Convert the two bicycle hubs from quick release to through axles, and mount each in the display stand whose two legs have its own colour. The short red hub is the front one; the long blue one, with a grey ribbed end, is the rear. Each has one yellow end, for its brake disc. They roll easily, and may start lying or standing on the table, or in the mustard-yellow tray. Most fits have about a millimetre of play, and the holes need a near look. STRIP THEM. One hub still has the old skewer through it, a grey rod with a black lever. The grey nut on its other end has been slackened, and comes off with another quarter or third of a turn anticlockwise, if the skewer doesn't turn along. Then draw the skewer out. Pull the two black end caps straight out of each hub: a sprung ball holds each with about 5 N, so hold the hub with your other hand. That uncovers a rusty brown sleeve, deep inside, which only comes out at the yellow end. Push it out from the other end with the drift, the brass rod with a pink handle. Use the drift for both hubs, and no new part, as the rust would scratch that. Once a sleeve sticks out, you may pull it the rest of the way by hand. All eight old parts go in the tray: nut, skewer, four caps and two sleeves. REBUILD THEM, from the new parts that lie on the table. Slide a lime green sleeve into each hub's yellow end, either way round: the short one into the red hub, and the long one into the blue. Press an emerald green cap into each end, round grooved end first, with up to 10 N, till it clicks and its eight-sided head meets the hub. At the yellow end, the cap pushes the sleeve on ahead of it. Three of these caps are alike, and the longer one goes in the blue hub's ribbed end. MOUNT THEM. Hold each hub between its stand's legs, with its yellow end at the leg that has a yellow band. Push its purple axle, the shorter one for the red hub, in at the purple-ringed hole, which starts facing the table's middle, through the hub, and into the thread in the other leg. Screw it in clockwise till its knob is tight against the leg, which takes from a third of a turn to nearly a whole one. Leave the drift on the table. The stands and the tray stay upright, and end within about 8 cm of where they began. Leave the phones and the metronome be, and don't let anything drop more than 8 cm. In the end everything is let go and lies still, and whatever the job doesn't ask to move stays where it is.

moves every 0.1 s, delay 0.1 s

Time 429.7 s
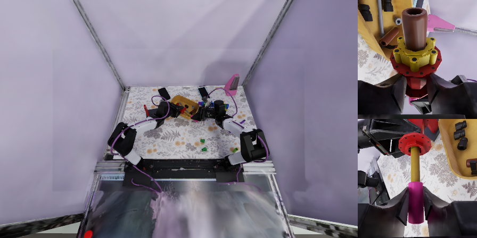C559 R518697369411530535546563563024 L500697387553543573525410535034

R501497504 L499503499
R501497504 L498504499
R501497503 L498504499
R501497502 L498505499
